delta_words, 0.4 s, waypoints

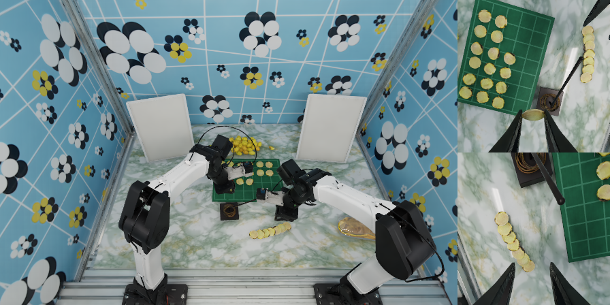R 170 806 367, -29 96 4, 22 3 97, 51. L -1 773 450, 37 93 8, 24 -2 -97, 32. Camera 882, -1 78 62, 100 1 0

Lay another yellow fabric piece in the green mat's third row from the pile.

R left 78 down 25 near 57 ccw 10 tipright 11 open 1 L right 103 down 38 away 80 tipaway 1 ccw 6 tipright 3 close 11
